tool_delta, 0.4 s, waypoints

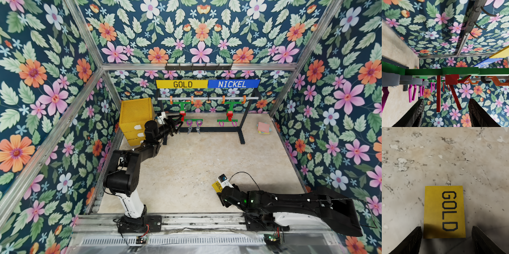R 177 867 263, -30 80 52, 86 -2 52, 62. L -54 640 576, 76 -4 65, 0 -100 -6, 52. Camera 886, 0 77 63, 100 0 0

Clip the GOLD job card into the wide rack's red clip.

R497497506502500498501 L501496510502501498501
